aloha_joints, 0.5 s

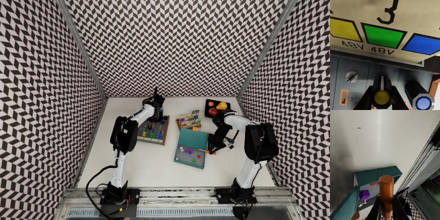R joints 8 106 71 -82 -26 90, 217 -199 84, -47 36 -81, -88 -11 46, 15. L joints -23 123 99 -47 -9 -22, 458 133 68, 34 1 -94, -1 -100 -1, 27. Camera -123 71 879, 64 0 -77, -1 -100 0
[-0.405, 2.147, 1.727, -0.824, -0.159, -0.382, 0.29, 0.134, 1.846, 1.244, -1.425, -0.458, 1.571, 0.17]

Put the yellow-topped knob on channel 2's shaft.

[-0.407, 2.125, 1.778, -0.891, -0.150, -0.379, 0.00, 0.134, 1.846, 1.244, -1.425, -0.458, 1.571, 0.00]
